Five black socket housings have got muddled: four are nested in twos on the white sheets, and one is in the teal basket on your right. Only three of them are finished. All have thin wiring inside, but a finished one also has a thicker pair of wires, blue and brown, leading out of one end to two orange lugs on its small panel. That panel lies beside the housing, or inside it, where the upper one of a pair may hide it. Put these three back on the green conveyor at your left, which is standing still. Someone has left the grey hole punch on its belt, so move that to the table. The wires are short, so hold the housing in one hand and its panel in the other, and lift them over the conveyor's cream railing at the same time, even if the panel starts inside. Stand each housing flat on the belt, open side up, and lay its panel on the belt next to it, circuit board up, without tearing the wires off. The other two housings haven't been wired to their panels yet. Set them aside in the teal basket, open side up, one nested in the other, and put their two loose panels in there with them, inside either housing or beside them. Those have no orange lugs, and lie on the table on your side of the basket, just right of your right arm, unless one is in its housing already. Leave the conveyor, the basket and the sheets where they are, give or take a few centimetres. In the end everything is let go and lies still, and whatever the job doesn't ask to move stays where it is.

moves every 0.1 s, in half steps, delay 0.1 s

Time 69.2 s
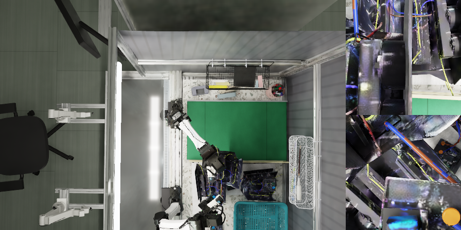C588 R549925144533584543576503436026 L551925185516585450402518500003

R517540552496494502490 L515506540494514506498
R515544562496496504490 L513506540492516506498
R511554578494492506490 L517508546492516508498
R515544558496498506490 L513506536492514508498
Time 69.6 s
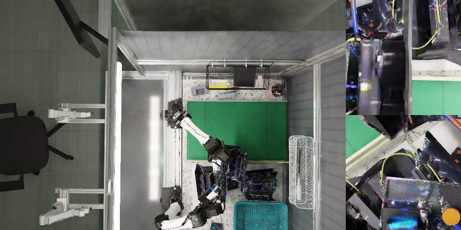C588 R549932155528586543582502443026 L559927195517585450402521501003

R515544558496500504490 L513508536490514506498
R511542566496498502490 L509514538490516508498
R506550580494494502490 L513516544488516508498
R509544564 L511508532488512506498
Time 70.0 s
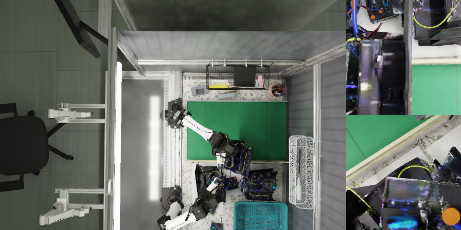C588 R548937165525588541585500448026 L566929204518585450402522502003

R511544562496500502490 L507510532488514506498
R509542568496498502490 L507514534486516506498
R508548582496494502490 L511518544484516506498
R507542566 L507514532486512506498
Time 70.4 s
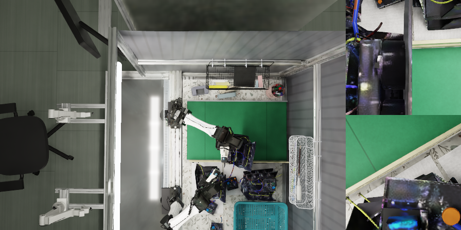C588 R548942174523589540587499451026 L570933212517585450403522504003

R511540564498498502490 L505516530484512504498
R511540568498498500490 L503518530484514504498
R510550582496496502490 L507526538482514504498
R511538568 L504516526482512504498
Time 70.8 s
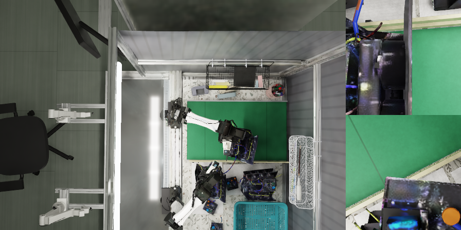C588 R548949184520591537589499455026 L574937221517585451403523505003

R521532566500498500490 L500520526482512504498
R525530570502498500490 L498524526482512504498
R528538581500496502490 L501534534480512506498
R521536566 L496524522482510506498
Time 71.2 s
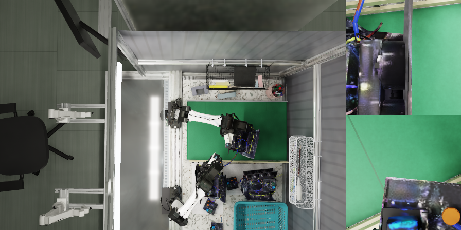C588 R550955194518592536591499458026 L577943231518586452403524506003

R521542562500496502490 L492524518480510506498
R523544562502496502490 L490530516478512506498
R527554573500494504490 L488542524478512508498
R521546560 L488530516478508508498
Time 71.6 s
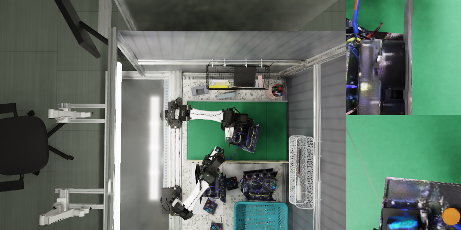C588 R555963203516593534592499460026 L579950241518586453403524508003

R519552558500494504490 L486530512476508506498
R515554556502494502490 L486534510474510506498
R517566566502492502490 L482542516474510508498
R511558554500492504490 L482528506474506508498
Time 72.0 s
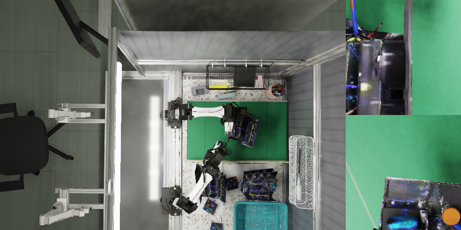C588 R557972210514594532592500461026 L579957248518586453404525509003

R509564548500492504490 L482534498474506508498
R509566546502492504490 L482544492472508509498
R507574548504492502490 L478550494472506509498
R503578540504494504490 L480554488472504511498
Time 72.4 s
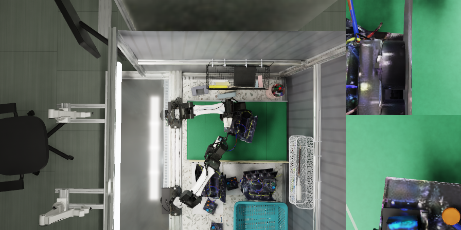C588 R560981215513594531593500463026 L579965253518586453404525510003

R499572528504494502490 L484550476472504509498
R494558518504496504490 L485534468472506509498
R490556510502496504490 L485528466470504509498
R488554508500496504490 L483524464470502511498
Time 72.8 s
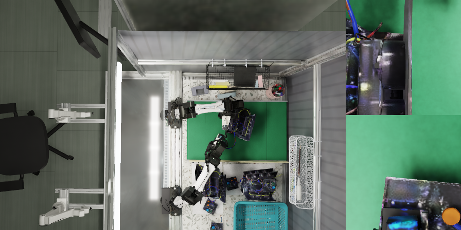C588 R561986217514593533593499463026 L579971254519586453404527512003

R486552504500496506490 L481524464470502513498
R486550504498496506490 L477520464470502515498
R488542504498496506516 L481512468472502513522
R488534504498496506516 L481510470476500512522
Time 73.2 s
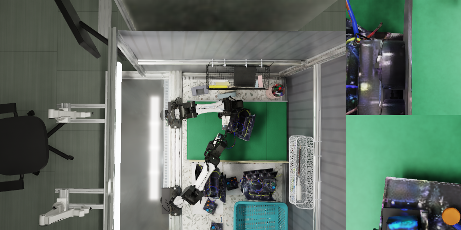C588 R561989217514593533593499463027 L580973254520586452405529512009

R486530502498496506514 L478512478480500516515
R484528500498496506500 L468516487486498522500
R484528498498496508500 L468518491490498522500
R484526498496496508500 L468520497494496522500
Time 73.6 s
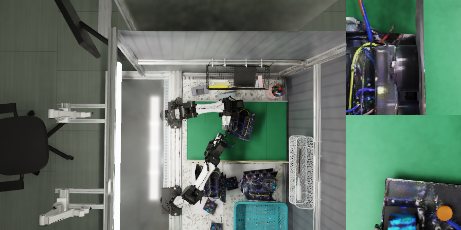C588 R561988218515593534593499463041 L581972254522585452406532513024

R484526498496496508500 L468520497494496522500
R484526496496496508500 L468518495492496522500
R482526498496496508500 L468518491490496522500
R484526498496496508500 L468516489490496522500
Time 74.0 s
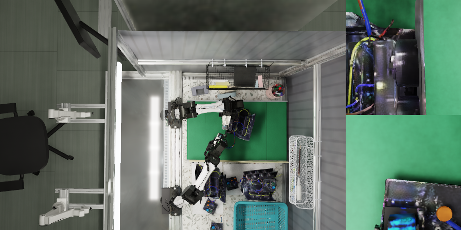C588 R561988218515593534593499463041 L582973255523586454406532513024

R484526498496496508500 L468516489490496522500
R484526496496496508500 L466516489488496522500
R484526496496496508500 L468516489488496522500
R486522496496496506500 L468514489490498522500
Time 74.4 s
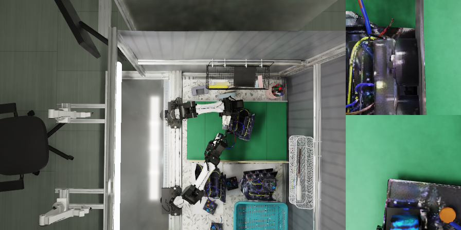C588 R560990218513593534593500464041 L581973255523586454406532513024

R488518496 L470514489490498520500
R492512494 L476512488490498516500
R496506496 L486508492492500510500
R498504496 L492504494496500506500
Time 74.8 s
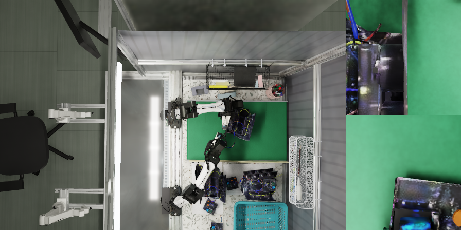C588 R559991218511594533594501465041 L578974254517586451404525511024

R498502498 L494504498
R498502496 L498502498
R498502498
hold
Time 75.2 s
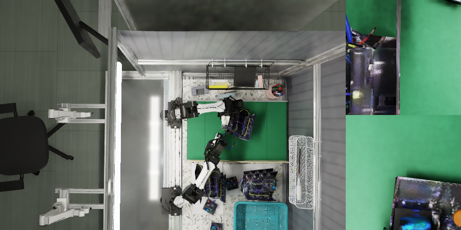C588 R559992218511594533594501465041 L577974254515585450403523510024

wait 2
R500484500 L500484502
R500468500 L498470504
R500436500 L492438506
R504402502 L490408508
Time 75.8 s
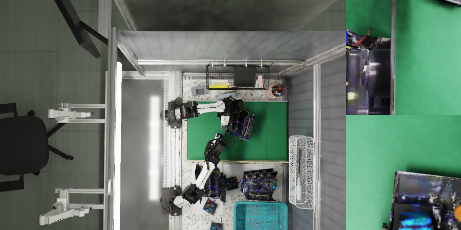C588 R558990216509595530594503465041 L577971254514586450403521510024

R502372480504498494500 L474392494502498496500
R493356452504494490500 L456388477504498500500
R485368426502490490500 L443412463504496504500
R484384420504488488500 L445438457506496508500
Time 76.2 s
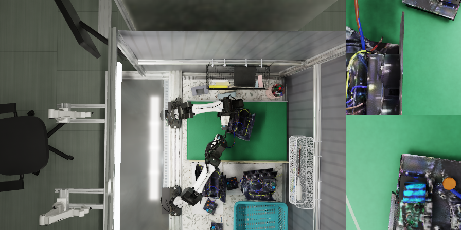C588 R555976213508595530595501469041 L573958251516585450403523509024

R488414412500488488500 L449460459508494510500
R493448434498492492500 L466474477508492506500
R491454436500492492500 L470478481510492504500
R489450432502490490500 L468478481510490504500
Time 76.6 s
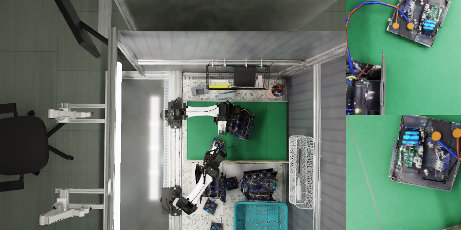C588 R553968202509595529597499474041 L567953245513586451402519508024

R486442416502488488500 L461480473510492504500
R493440440504490486500 L468484483508492502500
R493444442504490486500 L470484487508490502500
R489452436502490488500 L470484489508490504500
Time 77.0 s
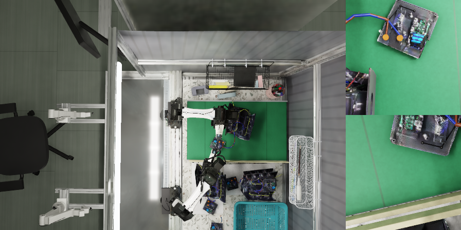C588 R549962191510595529598496479041 L562951240511587453401516506024

R484454416500490488500 L464484483508490504500
R489454436502492488500 L472486489508492502500
R487452436504490486500 L472486493508492502500
R485456432502488488500 L472484493508492502500
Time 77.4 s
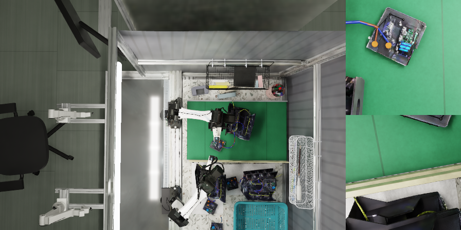C588 R546958181512595528598493484041 L557949237510588454401513503024

R480456416500488488500 L468484489506492502500
R485458438502490488500 L474484494506492500500
R481460438502490488500 L474484496506492500500
R477466432500488490500 L472486495506492502500
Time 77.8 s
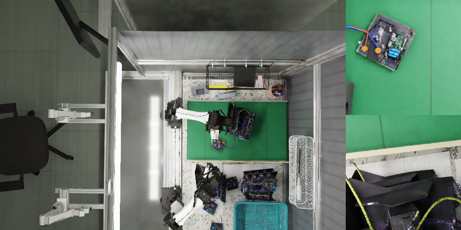C588 R543954169514595528599489490041 L552947234508589454400509500024

R474464414500488488500 L468484491506492502500
R481466434502490490500 L476486494506494500500
R477466436500488488500 L474486496506492500500
R473470435500488490500 L472486495506492500500
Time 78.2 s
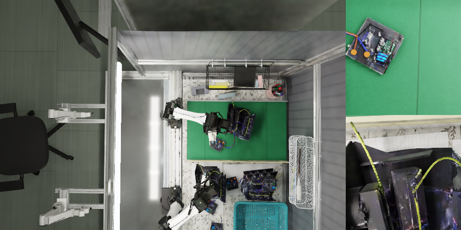C588 R540950159516595528599485493041 L548946232506589455400506498024

R466468421498488488500 L468482491506492500500
R473470437500490490500 L476486496506492500500
R467472441500486490500 L476486496506492500500
R465478443498486490500 L478486496506492500500
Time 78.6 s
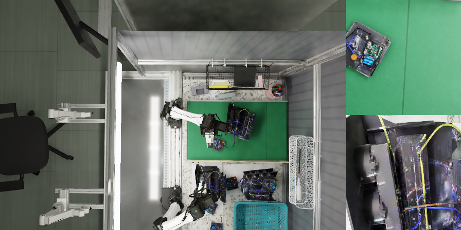C588 R537947149519594528598481497041 L543944229505590456400503496024

R463478441498488490500 L476484494504492498500
R461476449498488488500 L480482498504492496500
R471482465500490492500 L488484502504494496500
R473486472500492494500 L490488502504494496500
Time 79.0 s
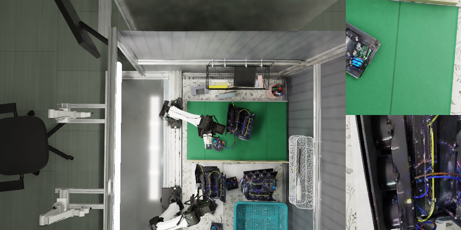C588 R531944140521594527597477502041 L538943228503590456400500493024

R478488476500492494500 L494488502504496496500
R478488478500494492500 L494486500504496494500
R478488480500496492500 L496486502504496492500
R480488482500496492500 L496484502504498490500
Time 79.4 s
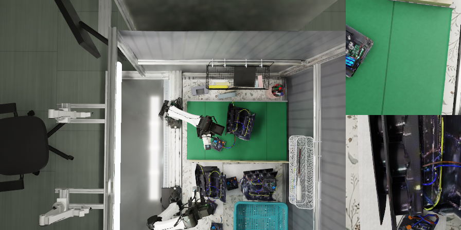C588 R529943137522594527597476505041 L536943227501590457400497491024

R482490482500498494500 L498484504504498490500
R484490484500498494500 L498486502504498490500
R486490486502498494500 L500486502502498490500
R488490490502498494500 L502486504502498490500
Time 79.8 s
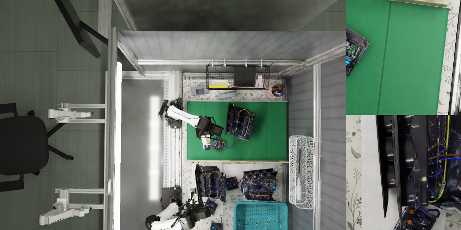C588 R527942135523593527596474507041 L535942227501590457400497491024

R492492494 L504486506502498490500
R496492496 L506488504502498490500
R496492496 L506488504502500490500
R498492496 L506488504502500490500
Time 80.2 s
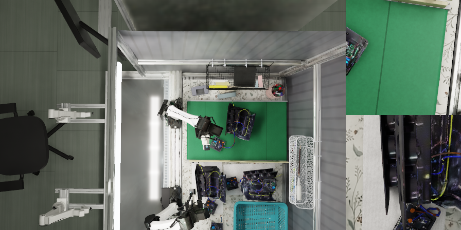C588 R526942134523593527596474508041 L535942227501590457401497490024

R498492498 L506488504502500490500
R498492498 L506490502502500492500
R500494500 L506494500502500494500
R500496500 L504498500
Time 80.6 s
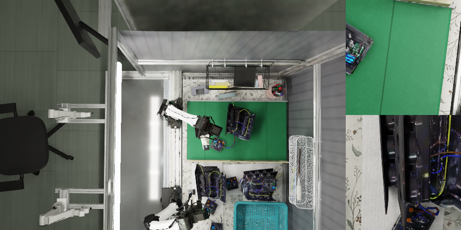C588 R526942134525593528596472507041 L535941227505591458400501490024

hold
hold
hold
hold
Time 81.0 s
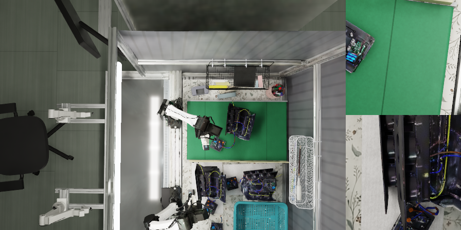C588 R525942134525593528596472507041 L535941227505591459401501490024

hold
R510518508506496508500
R520536516512492516500
R526562522514488522500
R526572526514484520500
R522562524514484514500
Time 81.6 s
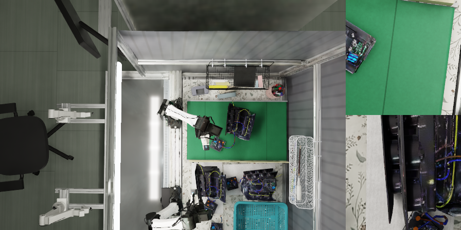C588 R528949135514593533598482507041 L536941227506591458401502490024

R518548518512488504500
R514538514508490500500
R510536510506492498500
R508530508504494498500
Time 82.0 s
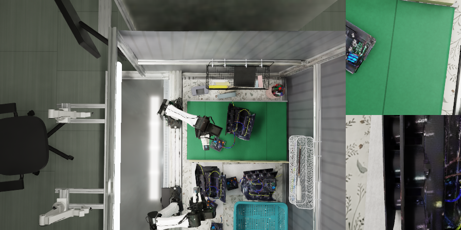C588 R530956137511592537598484511041 L536941227506591458401502490024

R506528506
R506526504
R504524504
R502520504
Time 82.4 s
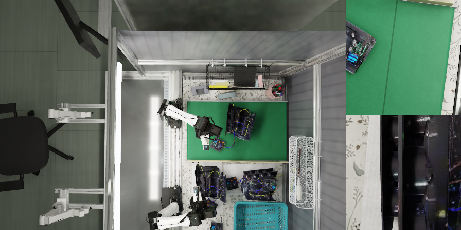C588 R531959138511592538598484512041 L536941227506591458401502490024

R500520502
R498520502
R498518502
R498512502
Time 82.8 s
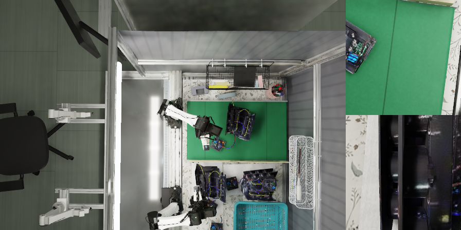C588 R531961138511592538598484512041 L536941227506591458401502490024

R498508502
R498508502
R496510502
R496508502
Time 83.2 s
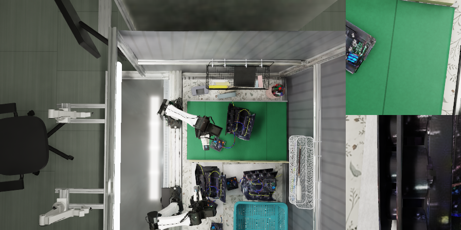C588 R531961138511592538598483512041 L536941227506591458401502490024

R496508502
hold
hold
hold
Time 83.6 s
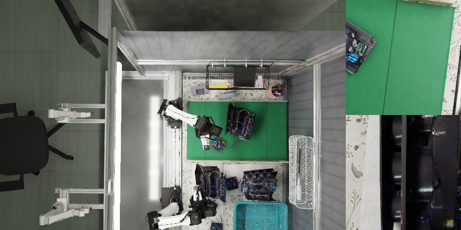C588 R531962138510592538598484512041 L536941227506591458401502490024

hold
hold
R500500500500500502460
R500500500500500502460
R500500500500500502482
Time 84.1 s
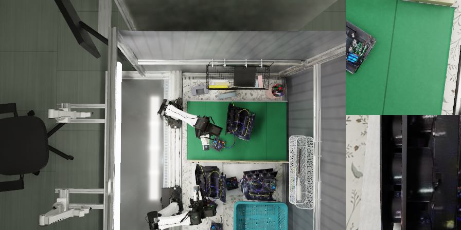C588 R531962138510592538598484512003 L536941227506591458401502490024

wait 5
R502486500
R502474500
R502456500
R502442500
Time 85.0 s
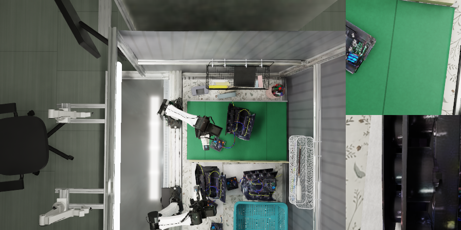C588 R530961138507592538598488513003 L536941227506591458401502490024

R502440500500500494498
R506442502502500490498
R508458502502502490498
R508472502502502492498
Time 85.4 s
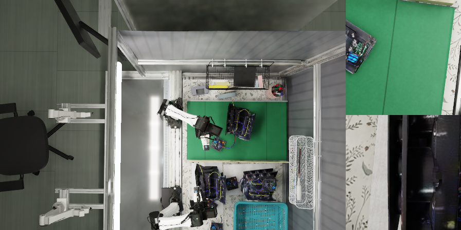C588 R529955137506593537599489513003 L536941227506591458401502490024

R510480502502502492498
R512480502502502490498
R516480502502502490498
R516480504502502488498
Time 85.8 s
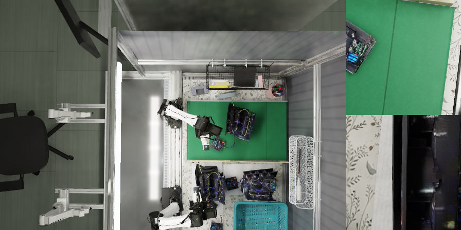C588 R528955137505593537599490513003 L536941227506591458401502490024

R516482504502502490498
R512488504502500492498
R508494502502500494498
R506496502
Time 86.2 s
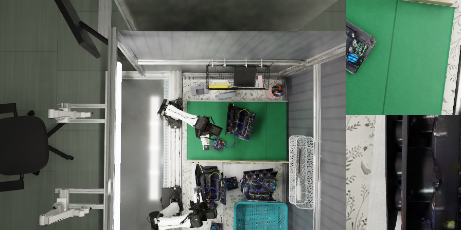C588 R530953138508592537598487512003 L536941227506591458401502490024

R504498502
hold
hold
hold
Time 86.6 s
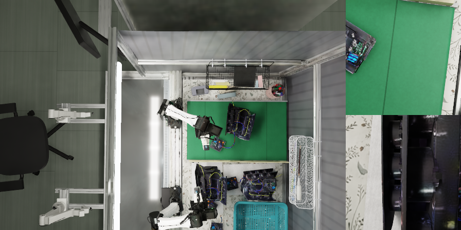C588 R531952138509592538598485512003 L536941227506591458401502490024

hold
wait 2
R524480494502510498498
R550460487502520496498
R582434476502534492498
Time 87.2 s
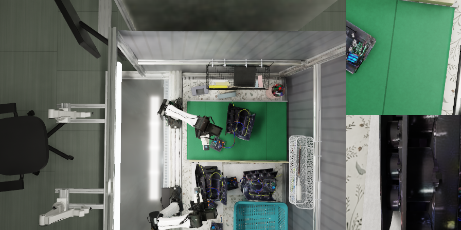C588 R533950137512592538598484509003 L536941227506591458401502490024

R601424466504544492498
R605424452504550494498
R603428444504554494498
R587444444502550498498
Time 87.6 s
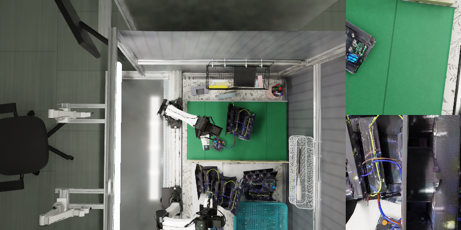C588 R552936132528589536596476485003 L536941227506591458401502490024

R573458447500544500498
R563470449500540502498
R563476445498540502498
R567478441498544500498
